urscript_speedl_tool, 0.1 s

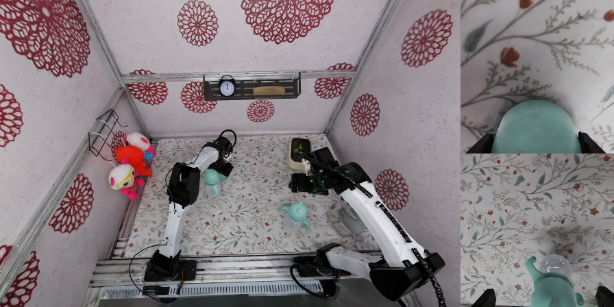R 264 655 378, -15 91 38, 98 18 -2, 82. L -58 871 601, 10 98 19, 88 0 -48, 70. Camera 895, -1 76 64, 100 2 0

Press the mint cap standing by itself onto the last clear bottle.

speedl(in_tool([0.000, 0.000, 0.000, 0.00, 0.00, 0.00]), a=5) # right
rq_move(31) # right
speedl(in_tool([0.005, -0.001, -0.026, 0.03, 0.02, 0.00]), a=5) # left
rq_move(102) # left
